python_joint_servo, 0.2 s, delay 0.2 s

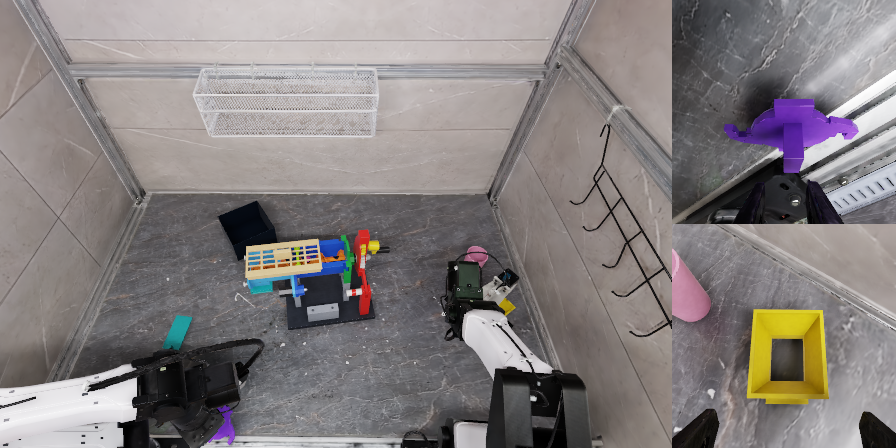R joints -4 75 36 -19 33 42, 287 -414 89, 39 -56 -73, -82 -57 0, 89. L joints -69 62 36 -68 -2 -27, 51 184 70, 1 5 -100, -66 -75 -4, 28. Camera -115 -77 873, 65 1 -76, 1 -100 0
right.servo_j([-0.066, 1.318, 0.621, -0.333, 0.568, 0.737])
right.gripper.move(0.089)
left.servo_j([-1.198, 1.074, 0.633, -1.182, -0.028, -0.470])
left.gripper.move(0.028)

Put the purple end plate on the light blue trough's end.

right.gripper.move(0.090)
left.servo_j([-1.192, 1.118, 0.580, -1.067, -0.027, -0.464])
